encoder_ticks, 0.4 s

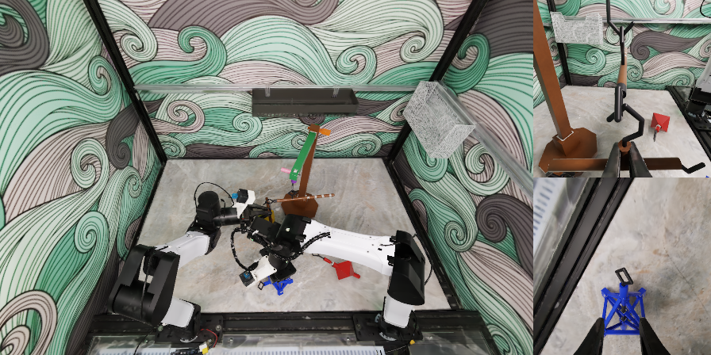R joints 66 106 90 -67 -13 -54, 120 55 126, -14 21 -97, 86 52 -1, 32. L joints -15 84 34 47 67 1, 281 64 229, 13 -99 -1, -99 -13 0, 10. Camera -135 75 876, 65 -1 -76, -1 -100 1
2798,3257,3078,1288,1902,1429,32,1873,3001,2439,2587,2807,2064,10

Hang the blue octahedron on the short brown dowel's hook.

2808,3267,3027,1354,1909,1442,32,1870,3000,2438,2586,2810,2064,0
